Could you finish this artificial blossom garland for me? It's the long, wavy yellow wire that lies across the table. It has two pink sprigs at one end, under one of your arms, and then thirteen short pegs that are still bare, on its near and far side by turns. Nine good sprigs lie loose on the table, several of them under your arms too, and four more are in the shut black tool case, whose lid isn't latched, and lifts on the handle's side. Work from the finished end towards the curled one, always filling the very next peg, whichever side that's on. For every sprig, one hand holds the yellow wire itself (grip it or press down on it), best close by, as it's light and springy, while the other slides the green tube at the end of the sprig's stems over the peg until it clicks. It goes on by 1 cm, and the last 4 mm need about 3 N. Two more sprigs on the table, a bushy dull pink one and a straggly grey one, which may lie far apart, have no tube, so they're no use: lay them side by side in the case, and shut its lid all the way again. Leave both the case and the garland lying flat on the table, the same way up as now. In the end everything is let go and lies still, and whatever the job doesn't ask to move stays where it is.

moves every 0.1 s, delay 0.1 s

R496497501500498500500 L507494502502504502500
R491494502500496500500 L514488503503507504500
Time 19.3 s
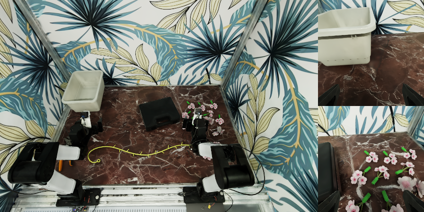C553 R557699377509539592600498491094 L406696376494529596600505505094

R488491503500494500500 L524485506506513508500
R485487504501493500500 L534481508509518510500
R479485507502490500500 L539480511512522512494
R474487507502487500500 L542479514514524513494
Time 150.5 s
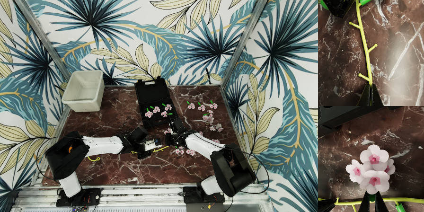C553 R518716345469589534595530507009 L498719331555583513520501402004

R500496515509505501500 L481521490495499510496
R500496513508504500500 L481521490495498510496
R501497510507503500500 L481521490495499510496
R500496510507503500500 L481521490495499510496
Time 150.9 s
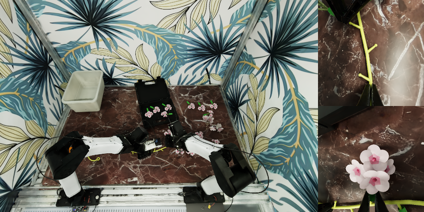C553 R517718345469588536595531506009 L498719331555583513520501402004

R501496510507503500500 L481521490495499510496
R501493512506503499500 L481521490495498510496
R502491513506503499500 L481521490495498510496
R502491514506502499500 L481521490495498510496
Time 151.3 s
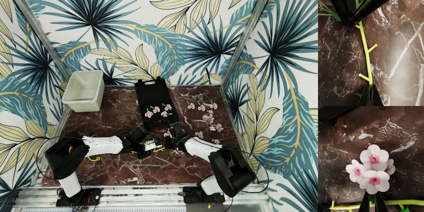C553 R517719343469588536595532506009 L498719331555583513520501402004

R502491514506502499500 L481521490495498510496
R502490514506502499500 L481521490495498510496
R502490514506502499500 L481521490495498510496
R502491513506502499500 L481521490495498510496
R501491512505502500500 L481521490495498510496
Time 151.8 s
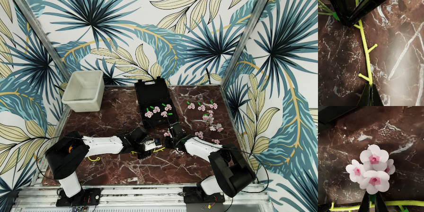C553 R517719344470587538595531505009 L498719331555583513520501402004

R500492510504501500500 L481521490495498510496
R500493509504501500500 L481521490495498510496
R499495505 L481521490495498510496
R499497501 L481521490495498510496
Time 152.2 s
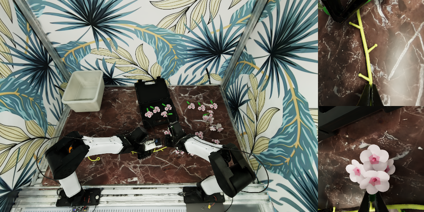C553 R517717347471586542595530505009 L498719331555583513520501402004

L481521490495498510496
L481521490495498510496
L481521490495498510496
R499501498 L481521490495498510496
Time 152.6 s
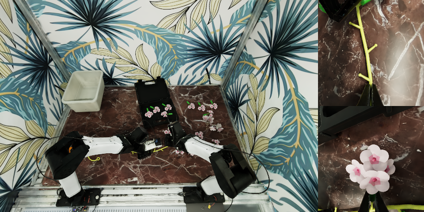C553 R517716347470586542595530505009 L498719331555583513520501402004

R499501498 L481521490495498510496
L481521490495498510496
L481521490495498510496
L481521490495498510496
R500502497 L481521490495498510496
R499504496 L481521490495498510496
R500504496 L481521490495498510496
R500504496 L481521490495498510496
R500504495 L481521490495498510496
R500505495 L481521490495498510496
R500505495 L481521490495498510496
R500505495 L481521490495498510496
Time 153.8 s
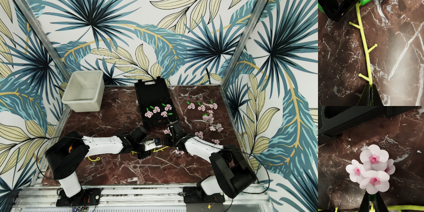C553 R517716347470585543595531506009 L498719331555583513520501402004

R500504495 L481521490495498510496
R500503497 L481521490495498510496
L481521490495498510496
L481521490495498510496
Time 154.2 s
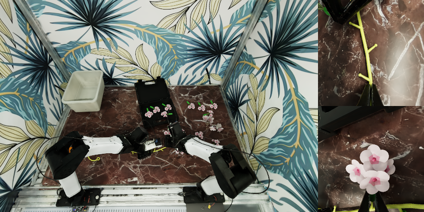C553 R517717346470586542595530506009 L498719331555583513520501402004

L481521490495498510496
L481521490495498510496
R500502498 L481521490495498510496
R499504495 L481521490495498510496
R499505495 L481521490495498510496
R500502497 L481521490495498510496
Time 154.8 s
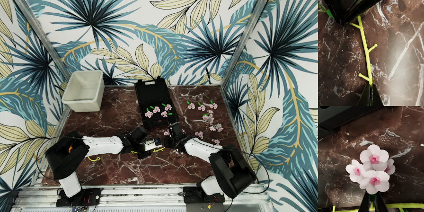C553 R517718345470586541595531506009 L498719331555583513520501402004

L481521490495498510496
R500498502 L481521490495498510496
R501499502 L481521490495498510496
R501499502 L481521490495498510496
L481521490495498510496
L481521490495498510496
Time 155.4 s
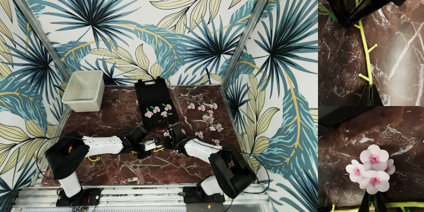C553 R517718345470586542595531506009 L498719331555583513520501402004

L481521490495498510496
L481521490495498510496
R499501498498499500500 L481521490495498510496
R499502495497499501500 L481521490495498510496
R498503493496499501500 L481521490495498510496
R499503493496499501500 L481521490495498510496
R499503493496499500500 L481521490495498510496
R499502494497499500500 L481521490495498510496
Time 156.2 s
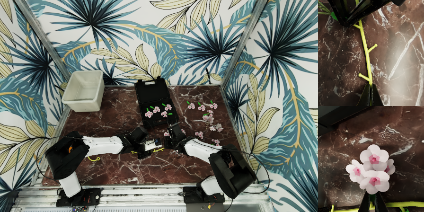C553 R517719344470586541595530505009 L498719331555583513520501402004

R499502495497499500500 L481521490495498510496
R499502495 L481521490495498510496
R499502495 L481521490495498510496
R499501496 L481521490495498510496
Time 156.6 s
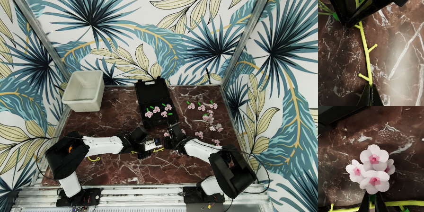C553 R517719344470587540595530505009 L498719331555583513520501402004

R499501497 L481521490495498510496
L481521490495498510496
L481521490495498510496
L481521490495498510496
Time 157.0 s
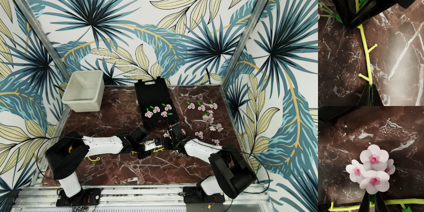C553 R517719343470587539595531505009 L498719331555583513520501402004

L481521490495498510496
L481521490495498510496
R501501495 L481521490495498510496
R502503490 L481521490495498510496
R504508481497500498500 L481521491496498510496
R505513475494499498500 L481521492496497510496
R506516473491498497500 L481520494496496510496
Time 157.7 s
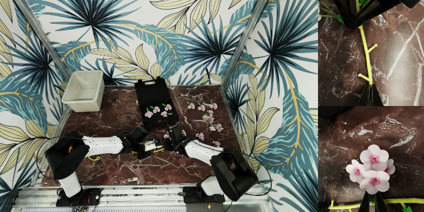C553 R517719341471587540595530505009 L498719330556582511518501402004

R505516475491498498500 L481520495496495510496
R505518472489497497500 L481519499497494510496
R506520468488497497500 L482518501498493510496
R507521466487496497500 L482518503499492509496
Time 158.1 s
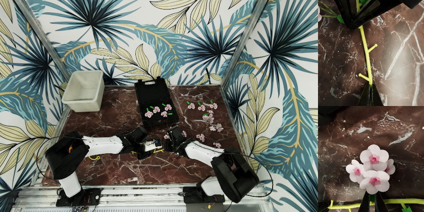C553 R517719341471587540595530505009 L498719330556582510517501401004

R507521465486496497500 L482517505499492509496
R507522463485496497500 L482517507500491509496
R508524461484496496500 L482516509500490509496
R509525458483496496500 L483515510501490509496
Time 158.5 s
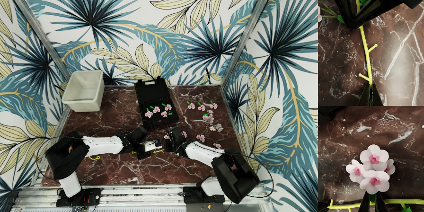C553 R517719340471587540595530505009 L498719330556582510516501401004

R509526457483495496500 L483515511501489509496
R509526457482495496500 L483515511501489509496
R508526458482495496500 L483515512501489509496
R508526458482495496500 L483515512501489509496
